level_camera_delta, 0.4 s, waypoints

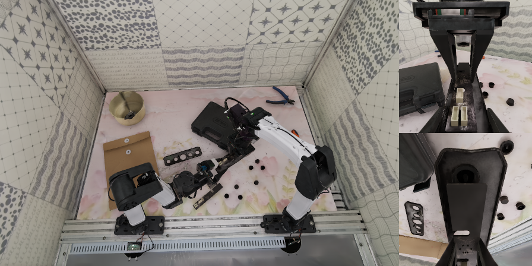R 125 836 388, -22 97 -11, 58 4 -81, 24. L 68 849 344, 81 7 58, 57 5 -82, 49. Camera 977, -2 86 51, 100 2 0

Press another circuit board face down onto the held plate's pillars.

R500515498494500506483 L503470501506500489476
